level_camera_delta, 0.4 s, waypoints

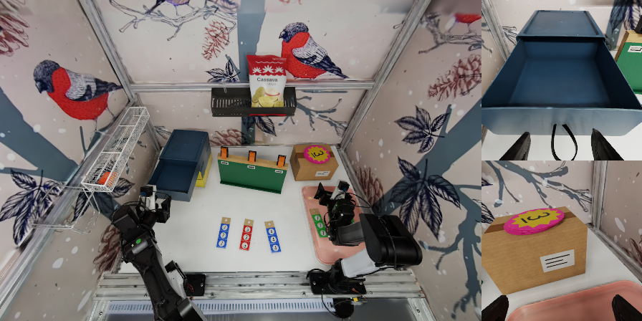R 409 772 482, 19 15 97, 97 9 -21, 96. L -312 679 375, 12 35 93, 99 -1 -13, 53. Camera 899, -1 77 64, 100 1 0

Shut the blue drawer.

R500500500 L490505554509498508501
